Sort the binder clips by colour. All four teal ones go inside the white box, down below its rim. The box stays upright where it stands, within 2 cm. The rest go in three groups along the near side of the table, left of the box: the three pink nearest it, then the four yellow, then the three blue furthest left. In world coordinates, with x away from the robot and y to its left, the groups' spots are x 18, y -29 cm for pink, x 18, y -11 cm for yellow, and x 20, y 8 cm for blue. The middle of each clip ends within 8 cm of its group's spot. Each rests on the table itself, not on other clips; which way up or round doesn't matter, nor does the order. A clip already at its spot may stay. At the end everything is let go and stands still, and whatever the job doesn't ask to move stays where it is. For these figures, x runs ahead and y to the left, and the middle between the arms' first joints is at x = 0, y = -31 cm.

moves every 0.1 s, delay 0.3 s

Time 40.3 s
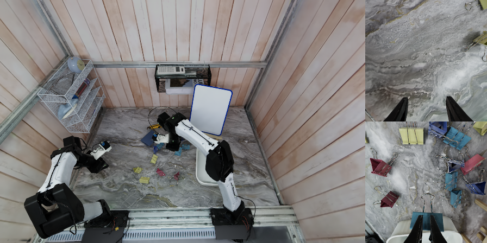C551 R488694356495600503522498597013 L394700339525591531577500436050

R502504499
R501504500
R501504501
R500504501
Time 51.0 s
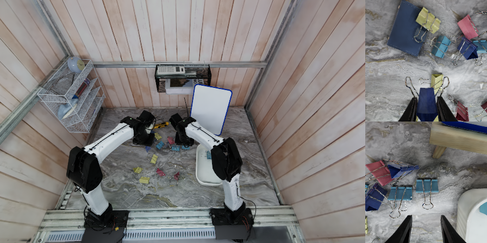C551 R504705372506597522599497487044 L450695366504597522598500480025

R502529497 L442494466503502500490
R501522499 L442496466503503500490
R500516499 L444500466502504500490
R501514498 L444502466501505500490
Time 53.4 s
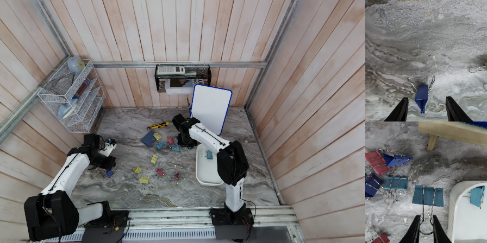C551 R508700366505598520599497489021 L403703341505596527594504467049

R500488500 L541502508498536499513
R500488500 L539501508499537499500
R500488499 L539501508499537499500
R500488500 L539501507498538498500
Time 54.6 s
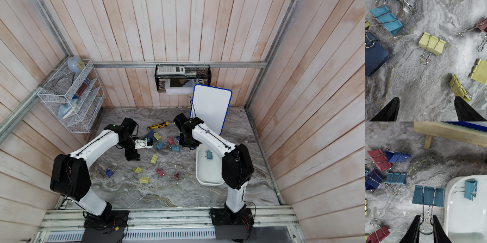C551 R509696364504597522599498489021 L439702355522597507514504401072

L525504495495517499500
L513504491494510499500
L505504488494505499500
L504504489495503499500
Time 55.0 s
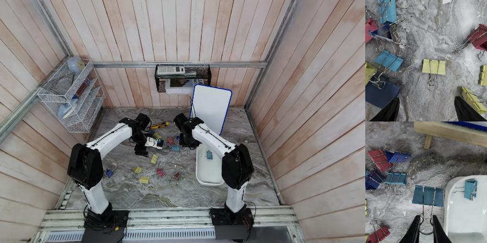C551 R509696364504597522599498489021 L452702361523597501483505402072

L505504491495502499500
L505504491495502499500
L504504492496501499500
L502503495497501500500
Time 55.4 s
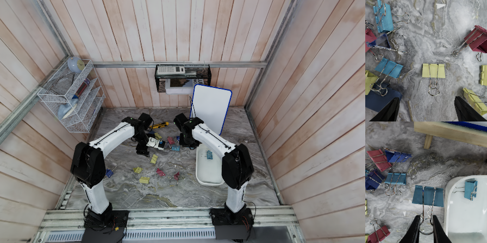C551 R509696364504597522599498489021 L454702360523597499477504403072

L502501497
L501501498
hold
hold
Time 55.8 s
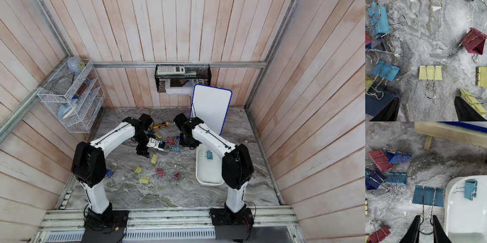C551 R509696364504597522599498489021 L454703358523597495477501403072

hold
hold
hold
hold
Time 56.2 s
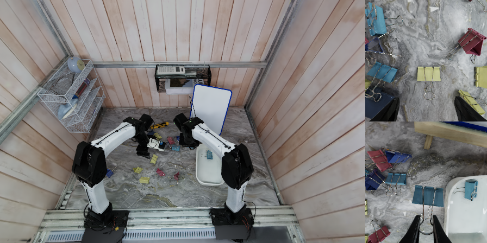C551 R509696364504597522599498489021 L455703358523597494476500403072

R507492489 L501513500
R514485478502500499490 L503525500
R527480460505499499490 L502538500
R538475446508499499490 L501546499
R541478439511498499490 L500541501
R539485440512498499490 L501534503503499499500
R536503447510499498490 L501524504503499498500
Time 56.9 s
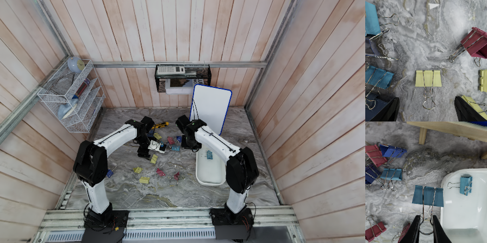C551 R514694358505597523599498490021 L455709357523597493475499403072

R533515454508501498490 L501520503503499499500
R521532474505502499490 L501516502
R510543489503503500490 L500514500
R501547500503503500490 L499511499501499500460
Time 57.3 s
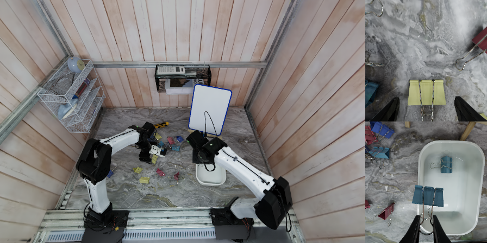C551 R525689338504594534600498494021 L455719357523597493475499403072

R498545503503502501490 L498508498500499500460
R498536504504502502490 L498507498500499500460
R498529504505502503490 L498507498500499500460
R499522503505502503490 L498506498500499500460
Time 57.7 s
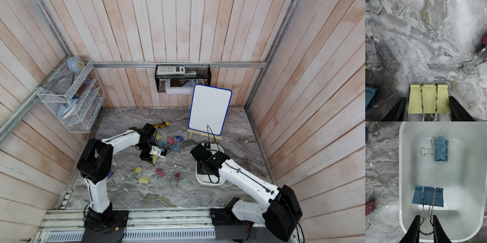C551 R530703332506594533600495494021 L455721357523597494475500403052

R500518502504502502490 L498506497500499500460
R501513501503502501490 L497494495
R501511500 L496481493
R503508499502502500517 L495465492
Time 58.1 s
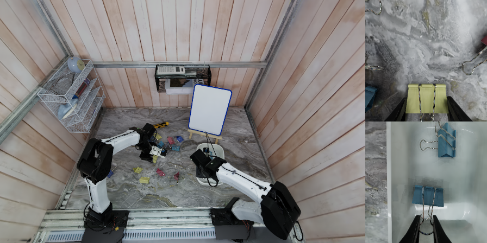C551 R530712332505594535600497494021 L455721357523597494475501403049

R504507498501502500517 L495449492
R504505497501502500515 L494443490
R505505496 L492447486
R507491494 L487461476
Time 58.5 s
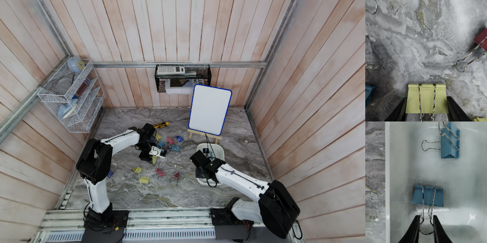C551 R529714333504593537600498494029 L455719356523597493475498403049

R509476492 L485472472
R506464494 L488483479
R502457499 L492490486
R502472499 L495495493
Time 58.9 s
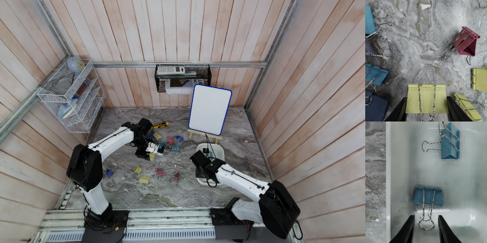C551 R529713333504593537600498494036 L453705353524597496475502403049

R505488494497501497500 L496496496
R507499492497501497500 L497496496
R505500494498501498500 L497496496
R503499496 L497496496
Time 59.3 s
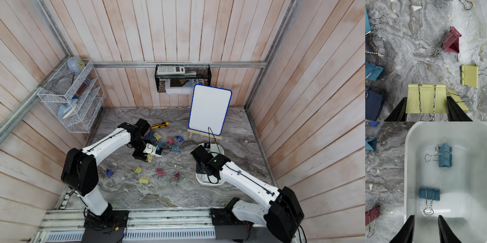C551 R529702334502592539600500493036 L452702350524597495475501403049

R502498497 L498496497
R502498498 L499496499
R501498499
R500497500
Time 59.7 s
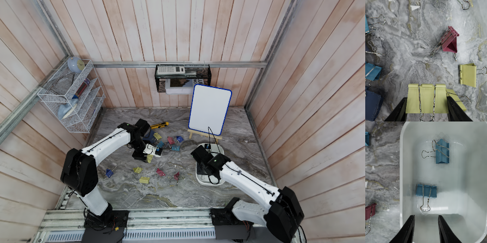C551 R530702333504593537600498493036 L451702349523597494475500403049

R499497500
R499498501
hold
hold
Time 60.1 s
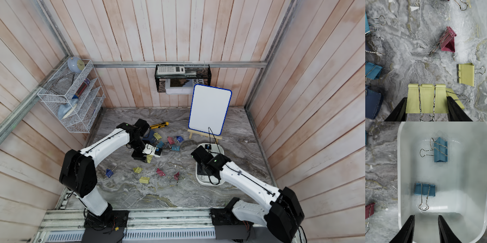C551 R530702332505593537600498492036 L451701348524597494475500403049

hold
L495495488500497500490
L489489476500495500490
L480483458500490500490
L475479447500485500490
L472486440499480501490
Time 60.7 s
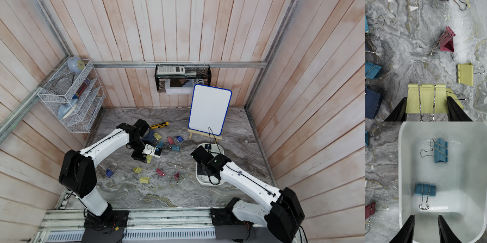C551 R530702332505593537600498492036 L450701347524597494476500403049

L471493438498478502490
L472510442497478502490
L473522447497479503490
L481543467497484503490
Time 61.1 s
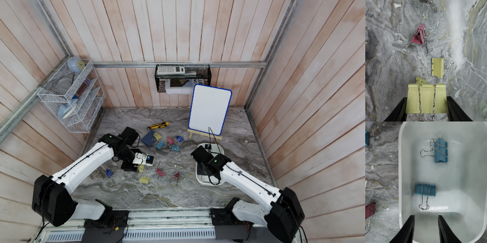C551 R530702332505593537600498492036 L442694330526596500489503401049

L490558486498489503490
L497559501499493502490
L502553511503495501490
L504536516507497499490
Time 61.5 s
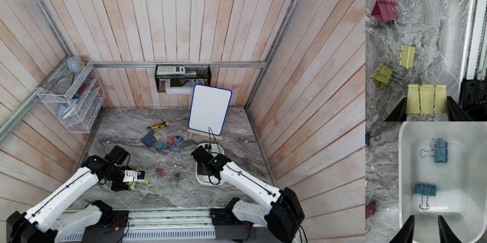C551 R530702332505593537600498492036 L434702311525597501505499400049

L504525516508498498490
L504513514507498499525
L502507511505498500525
L501504508504498500522
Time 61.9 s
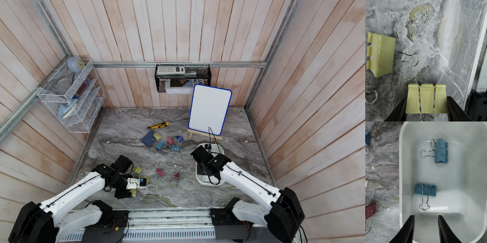C551 R530701332505593537600498492036 L432717308523597496509494401049

L499504506502499501500
L498489502
L497474500
L504455511502498501500
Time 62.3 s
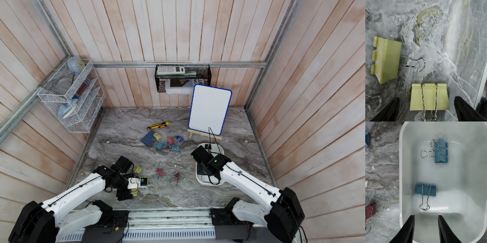C551 R530701332505593537600498492036 L433720310525597501510499400072

L511444521502497501500
L523459538500495501500
L532479551498494501500
L537497559497492500484
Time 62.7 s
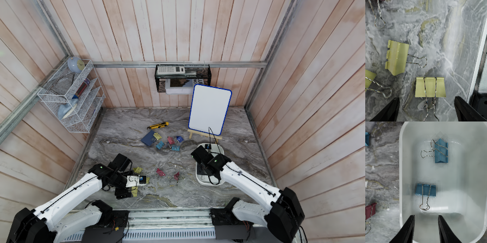C551 R530701332505593537600498492036 L435710312527596504510501401072

L542502566500491498484
L546497570504490495491
L549495572506489493500
L550497572505489493500
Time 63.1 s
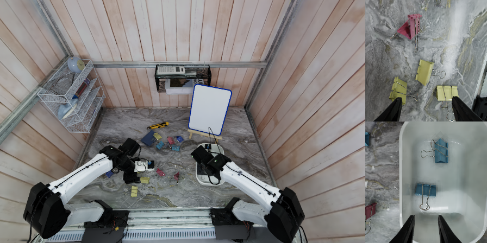C551 R530701332505593537600498492036 L444703326525597500514497401061

L550499570504489493500
L550500569504489493500
L549501568504489493500
L549501567503489493500
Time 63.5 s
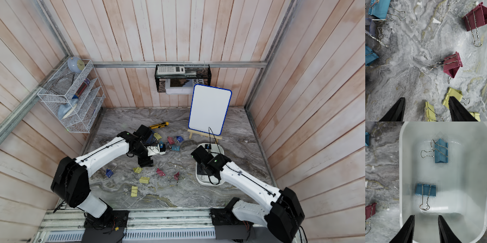C551 R530701332505593537600498492036 L458703347528596505523499403057

L549502567503490494500
L547504564502491495500
L544506559500492496500
L535508547498493498500
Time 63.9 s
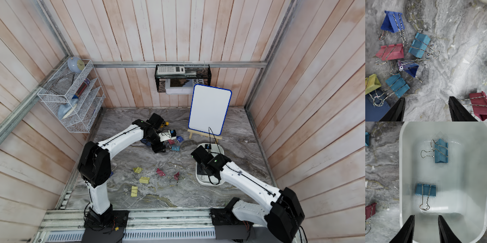C551 R530701332505593537600498492036 L473702368533594512532501405057

L527510536497494499500
L514512516496496500500
L506512504496498501500
L502512497496499502500
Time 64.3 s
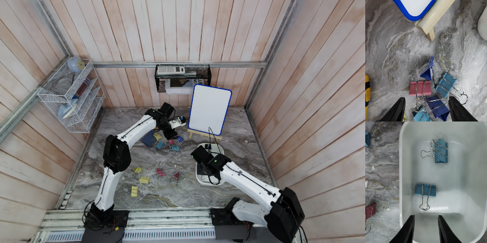C551 R530701332505593537600498492036 L488701388537591519539503408057

L504510500
L505510502
L505512503
L504511503
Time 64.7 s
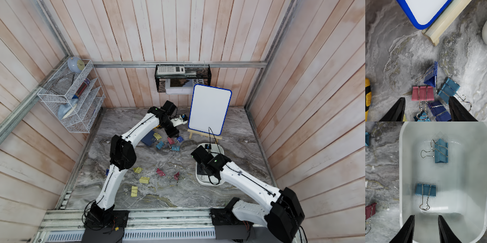C551 R530701332505593537600498492036 L489701390536592517540501409057

L503507504
L502501504
L502496504
L502495504
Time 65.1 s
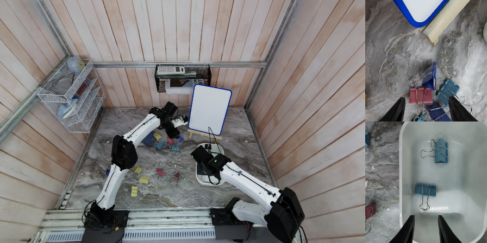C551 R530701332505593537600498492036 L490704389535593515541499409057

L501495503
L501497502
hold
hold
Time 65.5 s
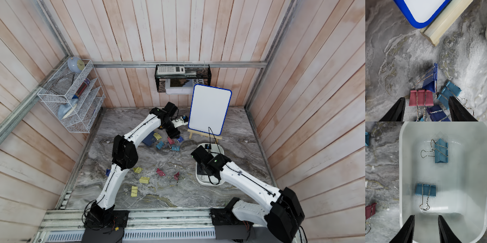C551 R530701332505593537600498492036 L490705390535592516541500409057

hold
L496501497502500494500
L493504494505501489500
L497510494506502486500
L507501507511502482500
L515498520513501484500
